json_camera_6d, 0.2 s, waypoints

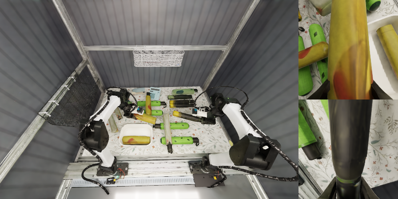R 393 155 705, -10 57 81, 34 -75 57, 33. L -92 121 728, 57 57 59, -32 82 -48, 46. Camera 795, -1 -63 -77
{"right": {"position": [0.393, 0.155, 0.705], "rotation": [-0.933, -0.339, 0.118, 0.343, -0.748, 0.568], "gripper": 0.033}, "left": {"position": [-0.092, 0.121, 0.728], "rotation": [0.760, -0.087, -0.644, -0.317, 0.816, -0.484], "gripper": 0.046}}

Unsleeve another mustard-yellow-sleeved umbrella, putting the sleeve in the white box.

{"right": {"position": [0.392, 0.143, 0.731], "rotation": [-0.954, -0.298, 0.032, 0.253, -0.744, 0.619], "gripper": 0.000}, "left": {"position": [-0.110, 0.136, 0.722], "rotation": [0.802, -0.132, -0.583, -0.247, 0.815, -0.524], "gripper": 0.002}}
